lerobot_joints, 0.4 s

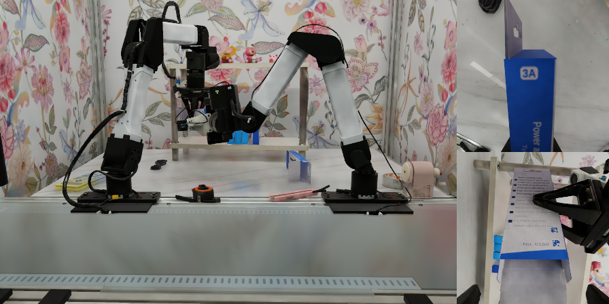R joints 79 107 50 50 66 -87, 234 82 185, 97 23 -5, 3 8 100, 88. L joints -28 110 110 -88 -4 -68, 325 149 187, 5 5 -100, 64 -77 0, 21. Camera -1071 -17 333, 98 4 -19, 4 -100 -1
{"right_j1.pos": 79.1, "right_j2.pos": 107.3, "right_j3.pos": 50.1, "right_j4.pos": 49.8, "right_j5.pos": 65.7, "right_j6.pos": -87.3, "right_grip.pos": 94, "left_j1.pos": -27.6, "left_j2.pos": 109.6, "left_j3.pos": 109.5, "left_j4.pos": -88.3, "left_j5.pos": -3.6, "left_j6.pos": -67.8, "left_grip.pos": 22}

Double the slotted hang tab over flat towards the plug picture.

{"right_j1.pos": 79.1, "right_j2.pos": 107.1, "right_j3.pos": 50.0, "right_j4.pos": 49.3, "right_j5.pos": 66.8, "right_j6.pos": -86.8, "right_grip.pos": 94, "left_j1.pos": -30.0, "left_j2.pos": 109.7, "left_j3.pos": 109.7, "left_j4.pos": -88.7, "left_j5.pos": -3.4, "left_j6.pos": -67.6, "left_grip.pos": 22}
